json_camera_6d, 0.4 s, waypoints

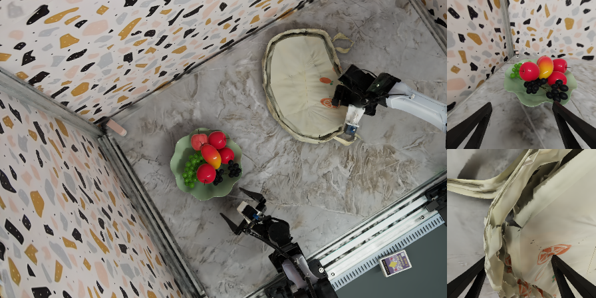R 412 -148 1440, -10 10 99, -96 -25 -8, 92. L 29 165 1314, -78 -55 29, 61 -78 15, 92. Camera 1430, 0 -13 -99
{"right": {"position": [0.412, -0.148, 1.440], "rotation": [-0.242, 0.963, -0.122, -0.965, -0.252, -0.076], "gripper": 0.092}, "left": {"position": [0.029, 0.165, 1.314], "rotation": [-0.145, -0.293, -0.945, 0.609, -0.779, 0.148], "gripper": 0.092}}

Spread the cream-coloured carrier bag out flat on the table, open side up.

{"right": {"position": [0.411, -0.148, 1.446], "rotation": [-0.253, 0.960, -0.121, -0.961, -0.264, -0.083], "gripper": 0.050}, "left": {"position": [0.029, 0.165, 1.314], "rotation": [-0.145, -0.293, -0.945, 0.609, -0.779, 0.148], "gripper": 0.092}}
